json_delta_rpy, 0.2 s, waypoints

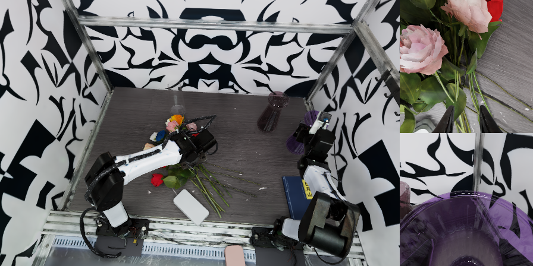R 406 -432 209, 92 -28 -26, -29 -96 1, 74. L 265 41 113, 33 -4 -94, 38 -91 17, 28. Camera -121 -2 928, 54 3 -84, 6 -100 1

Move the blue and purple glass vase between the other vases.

{"right": {"position": {"x": 5.0, "y": 41.2, "z": 54.4}, "rotation": {"roll": -2.5, "pitch": -7.5, "yaw": 5.9}, "grip": 0.36}, "left": {"position": {"x": 0.0, "y": 0.0, "z": 0.1}, "grip": 0.30}}
